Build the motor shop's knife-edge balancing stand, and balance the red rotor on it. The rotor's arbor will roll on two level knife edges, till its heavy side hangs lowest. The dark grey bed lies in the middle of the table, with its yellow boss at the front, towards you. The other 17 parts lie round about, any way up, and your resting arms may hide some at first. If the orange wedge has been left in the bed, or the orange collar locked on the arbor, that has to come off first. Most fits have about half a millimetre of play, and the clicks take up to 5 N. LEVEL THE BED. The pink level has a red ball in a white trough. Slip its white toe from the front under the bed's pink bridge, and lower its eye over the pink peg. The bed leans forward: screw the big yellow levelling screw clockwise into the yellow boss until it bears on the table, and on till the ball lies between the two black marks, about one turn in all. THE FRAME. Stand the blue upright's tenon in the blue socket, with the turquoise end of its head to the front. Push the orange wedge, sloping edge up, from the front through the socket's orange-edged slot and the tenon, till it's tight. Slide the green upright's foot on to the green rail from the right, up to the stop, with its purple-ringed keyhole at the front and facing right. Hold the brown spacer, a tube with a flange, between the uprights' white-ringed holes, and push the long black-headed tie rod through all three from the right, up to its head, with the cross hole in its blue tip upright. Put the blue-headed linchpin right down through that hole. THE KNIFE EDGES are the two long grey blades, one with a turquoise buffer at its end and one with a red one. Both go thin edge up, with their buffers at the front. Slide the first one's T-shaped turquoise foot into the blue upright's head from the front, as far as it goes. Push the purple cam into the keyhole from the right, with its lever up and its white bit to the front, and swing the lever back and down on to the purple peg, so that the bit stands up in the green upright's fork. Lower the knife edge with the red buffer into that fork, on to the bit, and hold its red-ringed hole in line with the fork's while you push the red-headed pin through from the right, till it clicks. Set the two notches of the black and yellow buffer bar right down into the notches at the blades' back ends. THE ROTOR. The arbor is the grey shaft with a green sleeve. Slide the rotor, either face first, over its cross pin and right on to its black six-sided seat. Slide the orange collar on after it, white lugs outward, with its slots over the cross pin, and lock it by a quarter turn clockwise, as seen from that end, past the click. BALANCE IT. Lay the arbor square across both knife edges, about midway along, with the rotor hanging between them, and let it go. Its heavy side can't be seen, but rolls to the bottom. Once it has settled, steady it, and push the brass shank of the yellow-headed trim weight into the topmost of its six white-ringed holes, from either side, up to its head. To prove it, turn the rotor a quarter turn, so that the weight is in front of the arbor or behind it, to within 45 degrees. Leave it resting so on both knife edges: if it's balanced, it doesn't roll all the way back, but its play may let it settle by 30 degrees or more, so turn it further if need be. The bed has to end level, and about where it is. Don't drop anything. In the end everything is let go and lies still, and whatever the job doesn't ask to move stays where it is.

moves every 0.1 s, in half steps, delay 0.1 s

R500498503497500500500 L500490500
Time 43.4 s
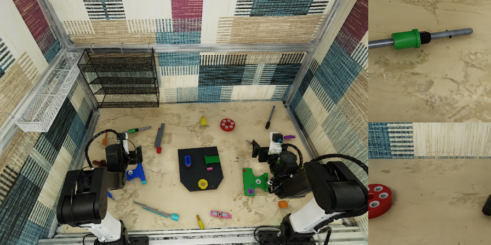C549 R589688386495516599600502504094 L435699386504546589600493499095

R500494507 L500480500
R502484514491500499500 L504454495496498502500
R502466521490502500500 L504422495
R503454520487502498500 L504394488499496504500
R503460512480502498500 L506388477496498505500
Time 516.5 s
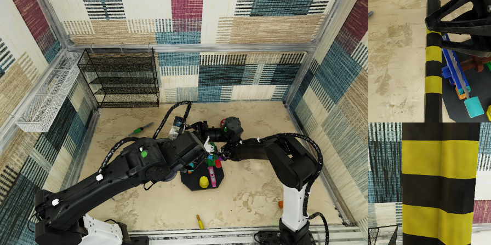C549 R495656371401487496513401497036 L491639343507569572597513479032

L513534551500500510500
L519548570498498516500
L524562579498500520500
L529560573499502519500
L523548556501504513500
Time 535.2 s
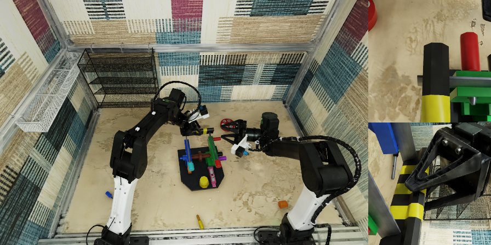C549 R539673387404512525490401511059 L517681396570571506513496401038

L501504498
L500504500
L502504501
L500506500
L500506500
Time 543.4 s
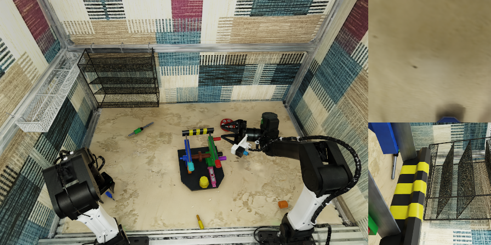C549 R539673387404512526490401511059 L416715333517597482563503578051

L509510511504502495500
L507508510
L505506506
L504502505
hold
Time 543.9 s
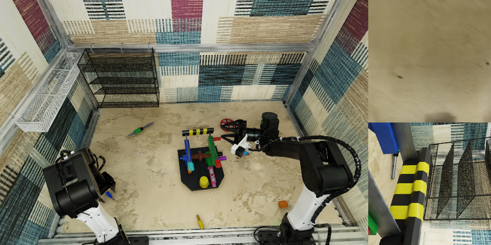C549 R539673387404512526490401511059 L417716334519597483563501578051

hold
hold
L498500499498500499460
L498500499500500500460
L500500500500500500473
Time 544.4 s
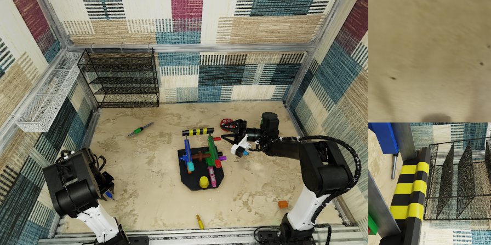C549 R539673387404512526490401511059 L417716335519597483564501577024

L497498500500498500491
L498498499500498500492
L499498502500500500492
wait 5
R495486504498502499500 L500492500
R490472507 L500486500
R475442514489506495500 L501472506503502500490
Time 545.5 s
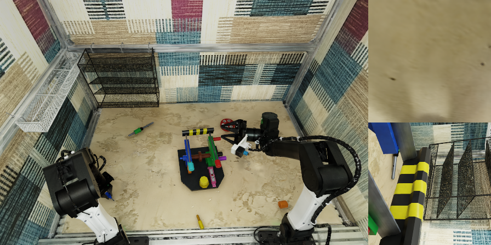C549 R539673387404513526490401511059 L417716334519597483564501577014

R463418518483510490500 L502460511506504499490
R435420508471518482500 L512454531516512494490
R420438494462524475500 L524452549527522493490
R416486476451532462500 L539456570538534488490
R422520468445538453500 L548460581545540486490
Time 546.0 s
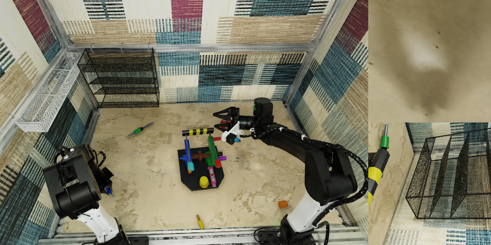C549 R528658390407522530483403520059 L419711339521597488568494573014

R438532453449540444500 L552462592552544483490
R455524443460542439500 L551460601558546485490
R471514435476540441500 L552462606564548487490
R483508431489538443500 L555464609567548486490
R495528428497532449500 L558466604567548486490
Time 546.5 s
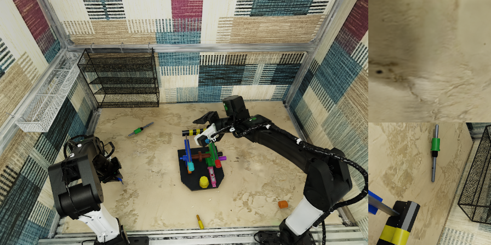C549 R510662380426557535460420546059 L429708352531595504583471548014

R503544431501526454500 L561468600567548486490
R511558437502520460500 L565468594565548488490
R516566440503514465500 L568470586564548487490
R518552451502510474500 L571470576561548487490
R516532460503506482500 L574472568559548486490
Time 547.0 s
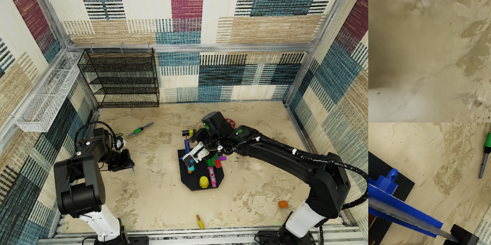C549 R507673366447576539444435551059 L441704367543587523588454511014

R512506477506506492500 L574472561558548485490
R508496481506504495500 L578472556558550485490
R507490487 L580472550558550485490
R505488489 L580468546558550485490
R507488490 L582464540559548483490
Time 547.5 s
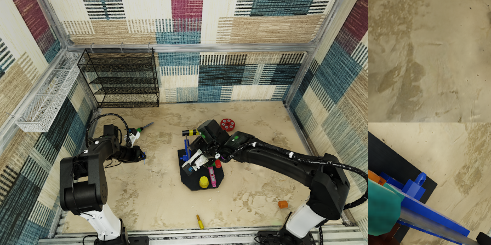C549 R508677363453579540440438551059 L454701375557576531582450473014

R505488489 L582460537562548483490
R505488489 L582460530562548483490
R505488489 L582456527563550481490
R503488490 L582454520563550481490
R503494492 L583452515564550480490
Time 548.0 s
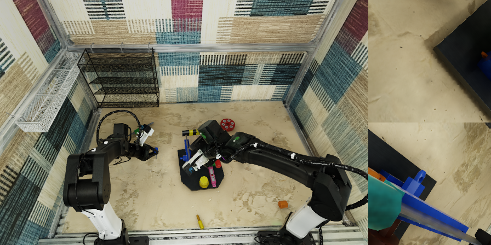C549 R508676362453578541441438551059 L468697379571562532566456439014

R502500497 L583450505562548478490
R503506500 L580448501562548478490
R501504498 L578448495564548477490
L576446491564548477490
L574450482562548476490
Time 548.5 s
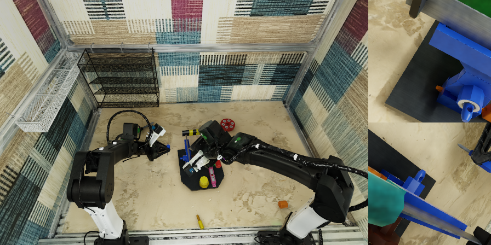C549 R509676361453578542441437550059 L482692378585546526542472414014

L571450477561546477490
L562458476552542479490
L553466474546536481490
L538476481536526484490
L528484485528520485490
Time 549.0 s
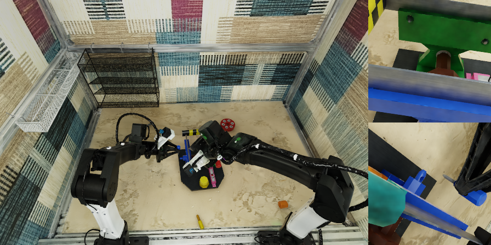C549 R509676361453578542441437551059 L494687375593534515520491402014

L517490490521514488490
L512492494517510490490
L509494494516510492490
L509494494515508493490
L509492494513508492490
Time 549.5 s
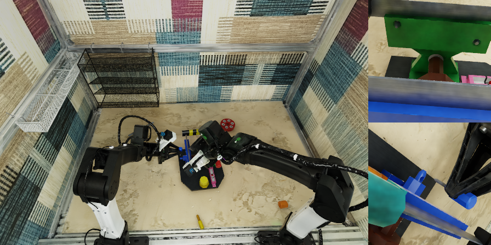C549 R509676361453578542441437550059 L495689374594531513516494401014

L509490494513508492490
L509488494513508492490
L509488494513508492490
L509488494513508492490
L509488494513508492490
